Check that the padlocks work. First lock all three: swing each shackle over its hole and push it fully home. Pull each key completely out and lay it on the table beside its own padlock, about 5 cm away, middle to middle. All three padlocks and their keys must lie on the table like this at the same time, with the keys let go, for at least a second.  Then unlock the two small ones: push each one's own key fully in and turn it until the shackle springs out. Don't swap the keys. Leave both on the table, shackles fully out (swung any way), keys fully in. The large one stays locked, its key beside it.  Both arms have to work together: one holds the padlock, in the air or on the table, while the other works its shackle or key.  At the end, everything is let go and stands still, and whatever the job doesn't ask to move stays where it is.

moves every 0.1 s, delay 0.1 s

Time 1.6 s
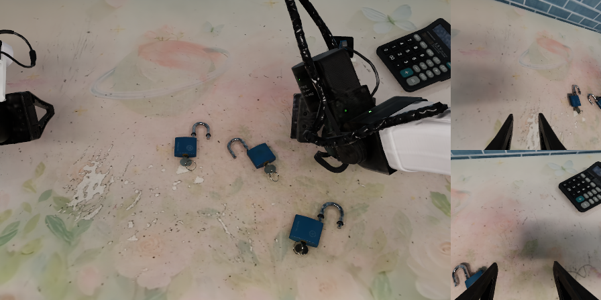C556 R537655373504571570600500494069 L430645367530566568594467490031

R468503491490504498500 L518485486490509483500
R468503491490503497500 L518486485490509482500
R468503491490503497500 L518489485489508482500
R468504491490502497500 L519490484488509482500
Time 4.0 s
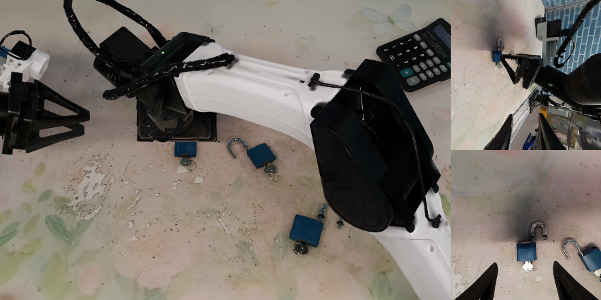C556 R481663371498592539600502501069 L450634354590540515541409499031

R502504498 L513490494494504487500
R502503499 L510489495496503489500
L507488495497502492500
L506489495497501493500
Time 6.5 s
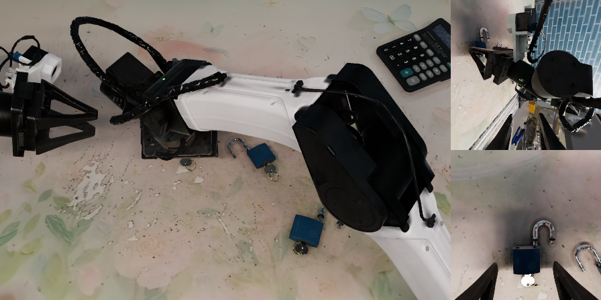C556 R481673370498592540600501503069 L454632352595530510530405503031

R500513503
R501510502
R501509502
R502508502
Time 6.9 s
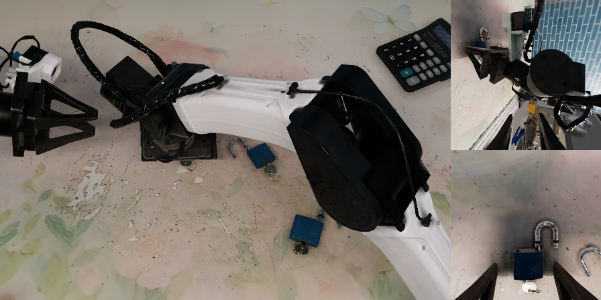C556 R480675371498592540600501503069 L454632352595530510530405503031

R502508502
R502508501
R503508501
R503507501
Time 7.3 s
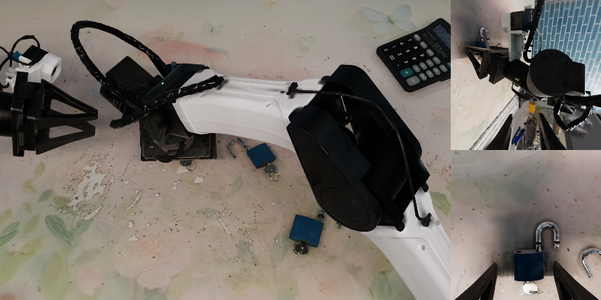C556 R480675371498592540600501504069 L454632352595530510530405503031

R502505501
R500502500
hold
R498499499
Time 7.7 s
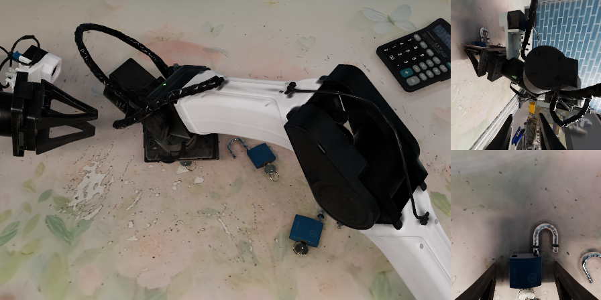C556 R481677371499592539600500504069 L454632352595530510530405503031

R498500499
R498500499
R498500499
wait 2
R499500499499500501460
R499499499499500501460
R500499499500500500460
R501499500500501500463
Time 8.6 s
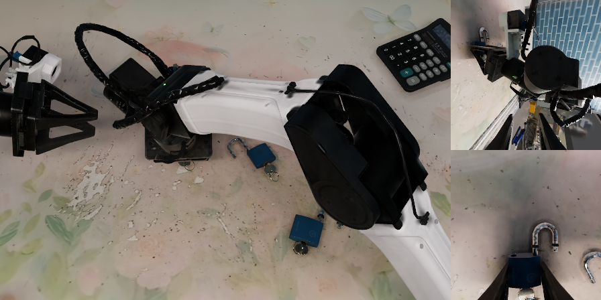C556 R481677371498592538600500504037 L454632352595531510530405503031

R501499500500501500463
R501499500500500500463
R501493500
R500487500
R500474500
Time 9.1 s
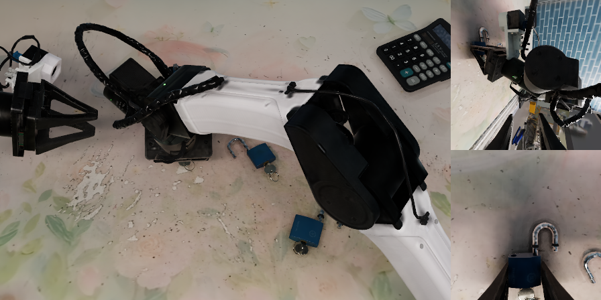C556 R481677371498592538600500504037 L454632352595531510530405503031

R500461500
R500459501503496502490
R502461501504491503490
R508462496505484504490
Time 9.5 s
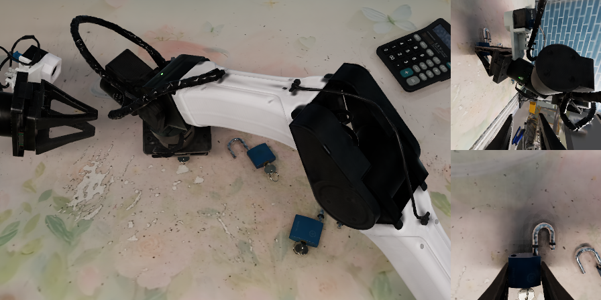C556 R481673370499593536600499506037 L454632352595531510530405503031

R509457495507479506490
R509455497509476509490
R506454499511474511490
R505458499511473512490
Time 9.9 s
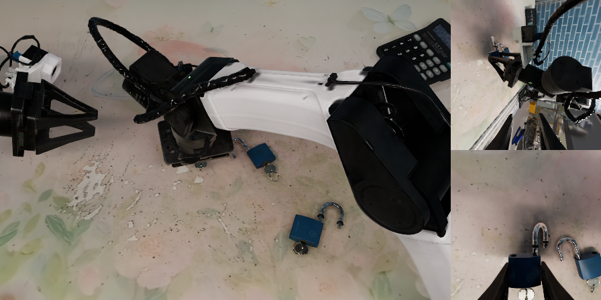C556 R488668364491594534596500527037 L454632352595531510530405503031

R504462498511472512490
R503464497511472512490
R503465496512471512490
R503465495512471512490
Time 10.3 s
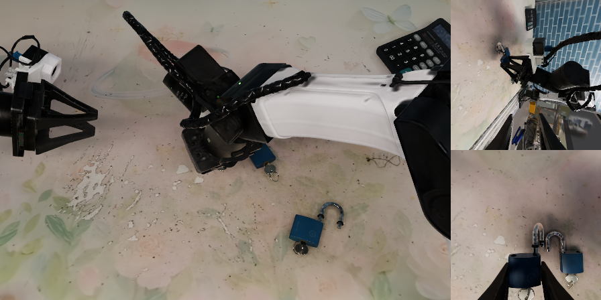C556 R493665360479592532588504548037 L454632352595531510530405503031

R503465495512471512490
R503465495512471512490 L514502499
R504467493512470512490 L527504499
R503469494511473512490 L540504500
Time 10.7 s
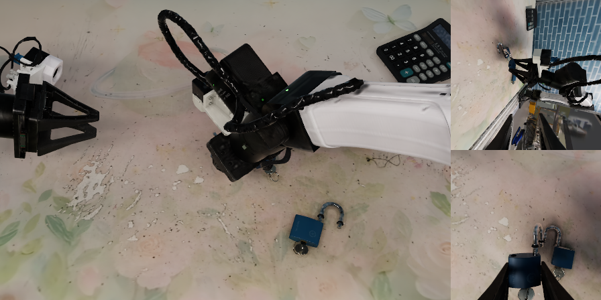C556 R499662355466590528572506569037 L456633351595531509530405504031

R502471494511475511490 L543503507
R500472494511477511490 L542504513502497500500
R496474497510483509490 L527501518503496500500
R497475497509483509490 L528499520504495499500
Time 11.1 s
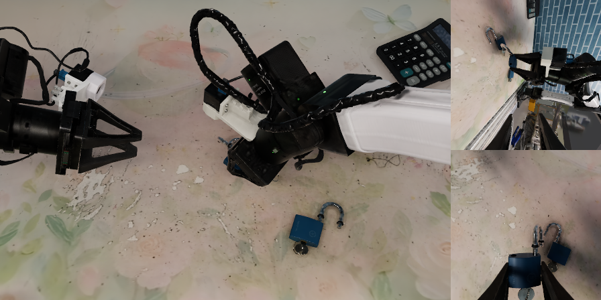C556 R503660351456587523556507583037 L470636346595532504531405505031

R499475496509483509490 L532499518504495499500
R504476494509481510490 L541502514504496499500
R502477495508485509490 L531498513505497499500
R500477494508484509490 L530498518506495499500
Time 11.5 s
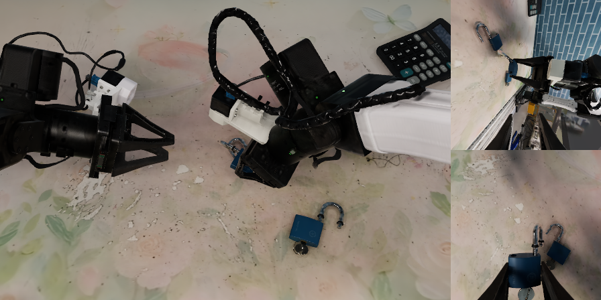C556 R506658349450585518544506590037 L480638346595532504532405506031

R501478492507483508490 L534502519505495499500
R505480489507481508490 L541507516503496499500
R504481491506485507490 L532505513503497499500
R505482488506483507490 L526502516504495498500
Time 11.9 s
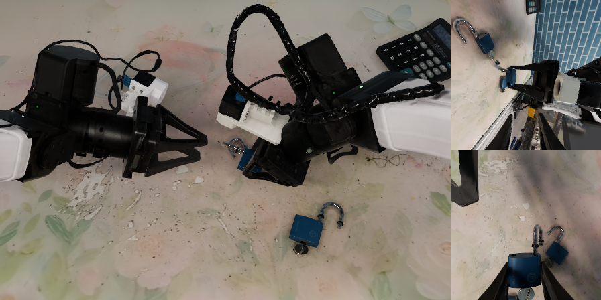C556 R509656348444582514530504595037 L493641347594533504533406507031

R506482486506482507490 L525499517506495498500
R508482485505481507490 L526501517506496498500
R504483487505485507490 L521499514505497498500
R504484486504484507490 L513493515506497497500
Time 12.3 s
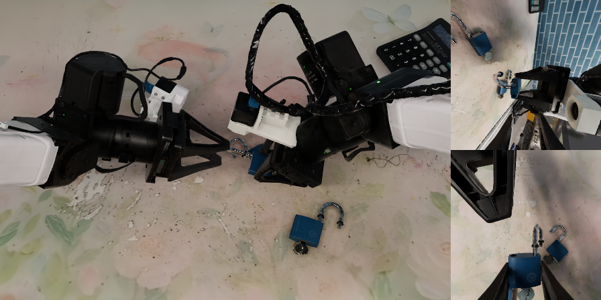C556 R511655346442581509518502598037 L498644347594534505533406508031

R504484486504484507490 L507488516507497497500
R506484486504484507490 L507488514507498497500
R505483487504485507490 L507488513507499497500
R501482488504488507490 L507488513507499497500
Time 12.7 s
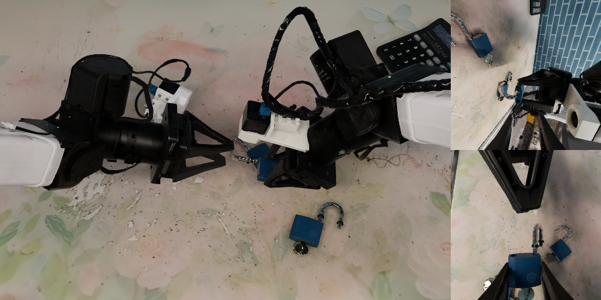C556 R514655343440580502506501600037 L498644348594534507533406509031

R500482489504489507490 L506490511506499497500
R501481490504489508490 L504494506504499498500
R503481490504489508490 L502497503
R502482491503490507490
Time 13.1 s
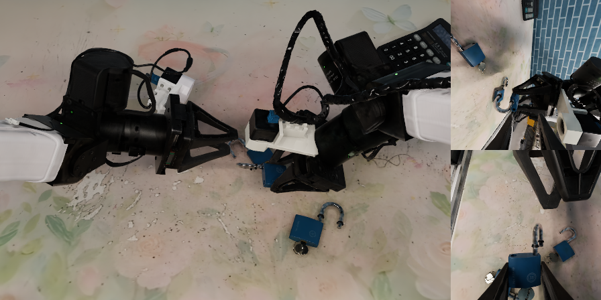C556 R516655341439579498496500600037 L500642351595531510531405504031

R498482492503492507490
R496482494503494506490
R495481497502496506490
R495482498502497506490
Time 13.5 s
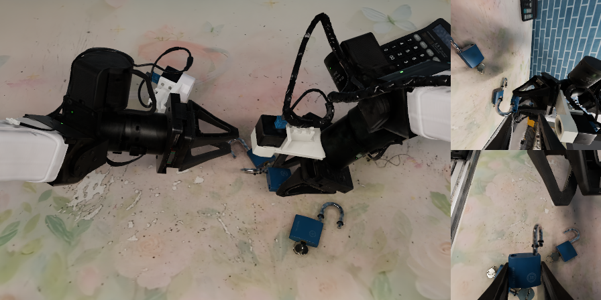C556 R518655339438578495491499600037 L500641351595531510530405504031

R495481499502498506490
R496484499502499506490
R497488499501499504490
R498495500
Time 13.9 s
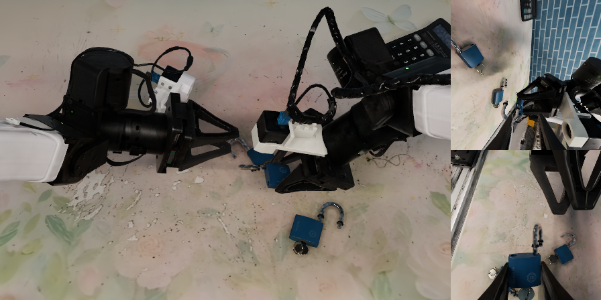C556 R517650338434575495489496599037 L500641351595531510530405504031

hold
hold
R501503500
R501503500
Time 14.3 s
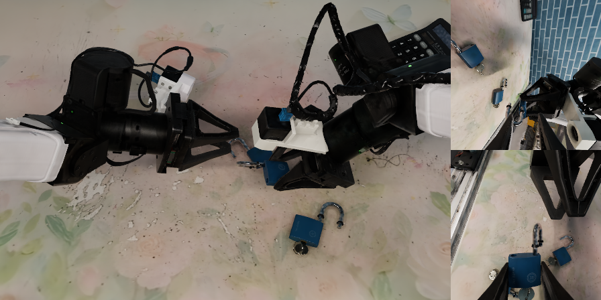C556 R516650338434575495488496599037 L500641351595531510530405504031

R501503500
R500503500
R501503500
R501503500
R500502500
R500502500
R500502500
R500502500
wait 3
L507498501500500501500
L514495503501500502500
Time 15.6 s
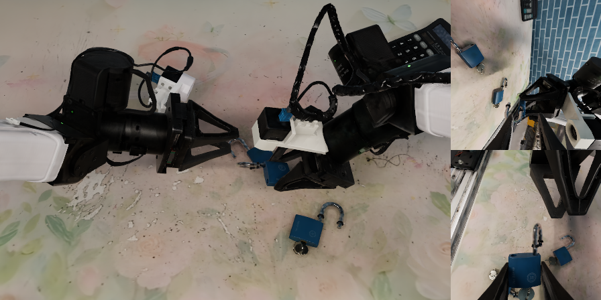C556 R516650338434575495488497599037 L500641351595531510531405504031

L523499502
L527506500
L517512496
L508510495
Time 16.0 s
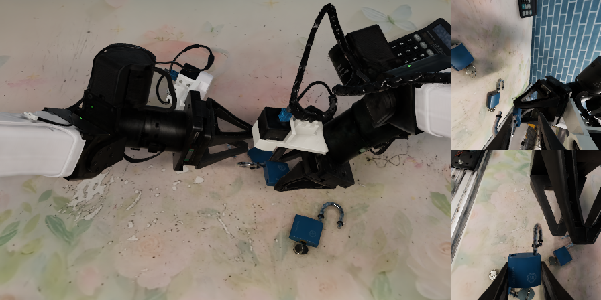C556 R516650338434575495488497599037 L507642351594533508533406504031

L502502494502498499500
L500502489502499499500
L499504483
L499503482
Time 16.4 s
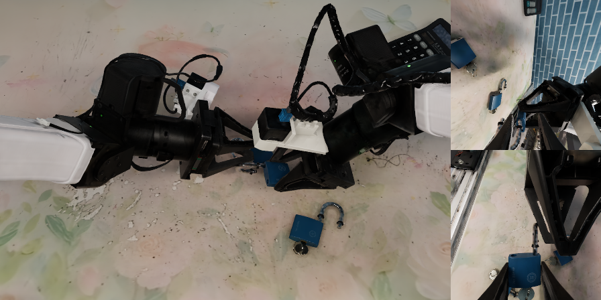C556 R516650338434575494488497599037 L508645349593535509534406505031

L500499482503500498500
L500494488504499497500
L499491490504499497500
L498490491504499497500
